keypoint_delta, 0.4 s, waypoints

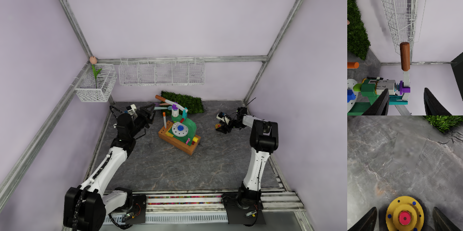R 337 870 603, -61 71 35, 49 -1 87, 73. L -106 550 488, 55 1 83, 3 -100 0, 45. Camera 888, 0 78 63, 100 0 0

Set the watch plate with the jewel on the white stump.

R500500500506500509494502488 L500500501501496498500505498
